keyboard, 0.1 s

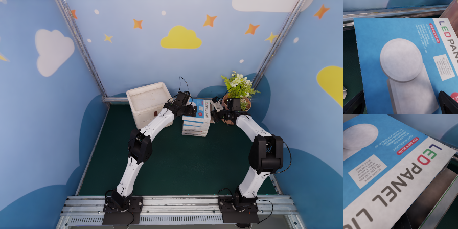R 270 710 624, -50 60 62, 80 4 60, 0. L 124 689 631, 48 66 58, 87 -28 -40, 93. Camera 897, 1 76 65, 100 -1 0

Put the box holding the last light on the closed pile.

R> f7 s1 L> d3 f8 s2 e1
